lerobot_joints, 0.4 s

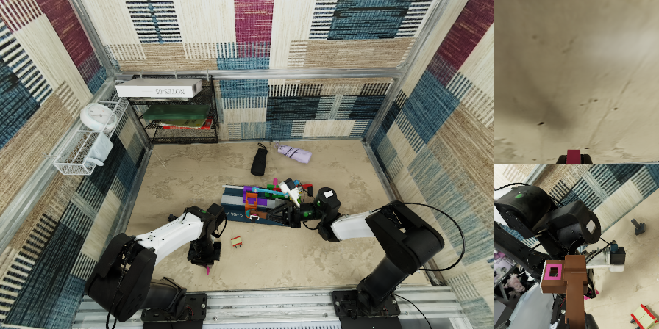R joints 29 97 30 68 -66 46, 229 -3 182, -9 100 1, 70 7 -71, 12. L joints -31 80 40 -62 8 -27, 121 206 37, -25 -3 -97, -4 -100 4, 8. Camera -109 69 863, 63 0 -78, -2 -100 -1
{"right_j1.pos": 28.6, "right_j2.pos": 96.8, "right_j3.pos": 29.8, "right_j4.pos": 68.4, "right_j5.pos": -66.4, "right_j6.pos": 45.8, "right_grip.pos": 13, "left_j1.pos": -30.7, "left_j2.pos": 79.5, "left_j3.pos": 40.3, "left_j4.pos": -61.6, "left_j5.pos": 8.2, "left_j6.pos": -26.9, "left_grip.pos": 9}

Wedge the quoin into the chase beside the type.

{"right_j1.pos": 28.6, "right_j2.pos": 96.8, "right_j3.pos": 29.9, "right_j4.pos": 68.4, "right_j5.pos": -66.4, "right_j6.pos": 45.8, "right_grip.pos": 7, "left_j1.pos": -27.7, "left_j2.pos": 75.5, "left_j3.pos": 50.3, "left_j4.pos": -67.5, "left_j5.pos": 18.2, "left_j6.pos": -15.1, "left_grip.pos": 1}
